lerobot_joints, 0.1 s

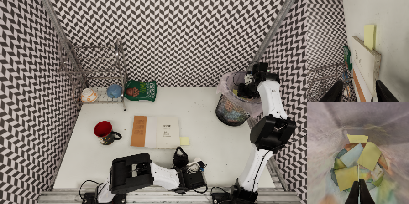R joints -15 122 125 -67 -1 0, 492 -431 198, 43 -11 -90, -25 -97 -1, 0. L joints -82 116 61 -8 -70 30, 210 -57 66, 95 -3 -32, -32 3 -95, 48. Camera -115 69 877, 63 1 -77, 0 -100 -1
{"right_j1.pos": -14.7, "right_j2.pos": 121.9, "right_j3.pos": 125.5, "right_j4.pos": -67.0, "right_j5.pos": -1.1, "right_j6.pos": 0.4, "right_grip.pos": 0, "left_j1.pos": -82.4, "left_j2.pos": 116.3, "left_j3.pos": 61.0, "left_j4.pos": -8.0, "left_j5.pos": -69.6, "left_j6.pos": 29.7, "left_grip.pos": 53}

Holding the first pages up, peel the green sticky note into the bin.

{"right_j1.pos": -14.7, "right_j2.pos": 121.9, "right_j3.pos": 125.5, "right_j4.pos": -67.0, "right_j5.pos": -1.0, "right_j6.pos": 0.3, "right_grip.pos": 0, "left_j1.pos": -82.4, "left_j2.pos": 116.3, "left_j3.pos": 61.0, "left_j4.pos": -8.0, "left_j5.pos": -69.6, "left_j6.pos": 29.7, "left_grip.pos": 53}
